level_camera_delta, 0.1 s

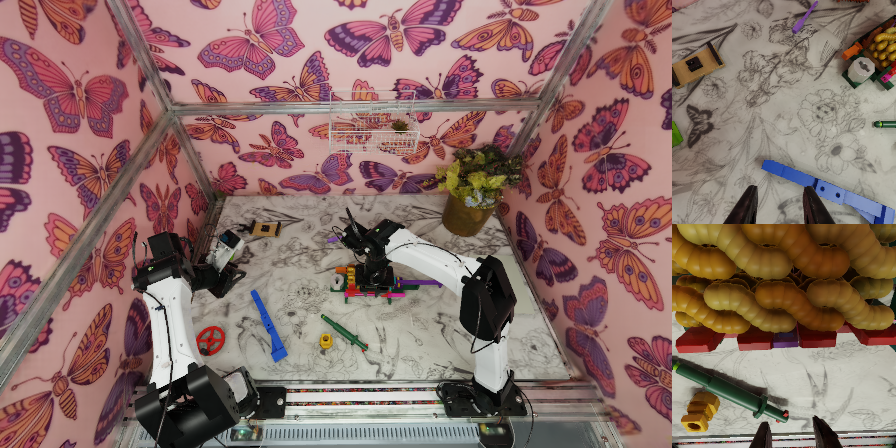R 88 772 373, -3 99 -10, 100 3 -5, 24. L -267 663 383, 41 73 55, 79 1 -61, 32. Camera 885, -1 78 63, 100 2 0

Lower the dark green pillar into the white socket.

R472499493502472499501 L509493494502504497499
